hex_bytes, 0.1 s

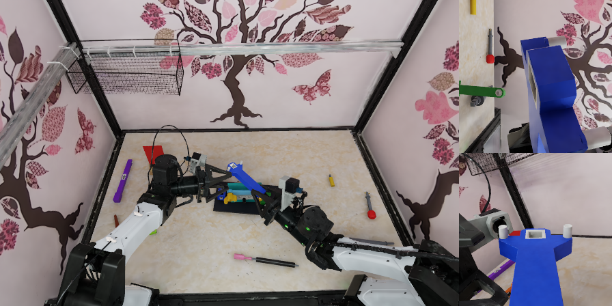R 85 658 397, -68 -7 73, 67 34 66, 30. L -15 650 426, 96 15 23, 14 -99 4, 61. Camera 894, 0 77 64, 100 0 0

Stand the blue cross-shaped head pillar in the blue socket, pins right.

8008008008087FDA3AFFF8008008008008008004D9
